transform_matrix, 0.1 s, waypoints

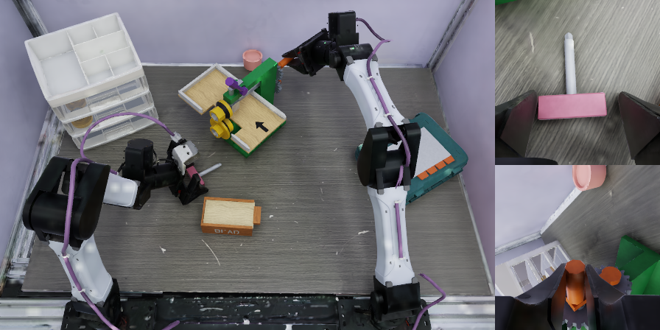R 626 -119 171, 67 45 -60, -42 -43 -80, 18. L 353 127 19, 43 -78 -44, -87 -49 1, 82. Camera -153 4 980, 49 -1 -87, -1 -100 0
right matrix: 0.613 -0.425 0.666 0.626 -0.784 -0.431 0.447 -0.119 0.097 -0.796 -0.597 0.171; gripper: 0.018
left matrix: 0.221 -0.873 0.434 0.353 -0.384 -0.487 -0.784 0.127 0.896 0.007 -0.443 0.019; gripper: 0.082

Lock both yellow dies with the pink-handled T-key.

right matrix: 0.616 -0.422 0.665 0.626 -0.782 -0.428 0.453 -0.119 0.093 -0.799 -0.594 0.171; gripper: 0.003
left matrix: 0.232 -0.854 0.466 0.359 -0.387 -0.521 -0.761 0.130 0.892 -0.004 -0.452 0.019
